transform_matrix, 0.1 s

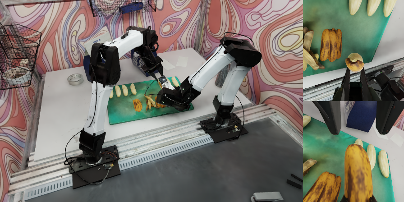R 216 -113 84, 92 -9 -37, 7 -91 40, 24. L 257 -76 158, -18 -41 -89, 8 -91 40, 30. Camera -475 210 709, 70 -23 -67, -32 -95 -1
right matrix: 0.376 0.066 0.924 0.216 0.394 -0.914 -0.095 -0.113 0.839 0.400 -0.370 0.084; gripper: 0.024
left matrix: 0.980 0.080 -0.182 0.257 -0.001 -0.912 -0.409 -0.076 -0.199 0.401 -0.894 0.158; gripper: 0.030

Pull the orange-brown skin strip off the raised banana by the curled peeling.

right matrix: 0.376 0.066 0.924 0.216 0.393 -0.915 -0.094 -0.112 0.839 0.398 -0.370 0.084; gripper: 0.023
left matrix: 0.979 0.075 -0.191 0.249 -0.010 -0.912 -0.409 -0.083 -0.205 0.402 -0.892 0.142; gripper: 0.031
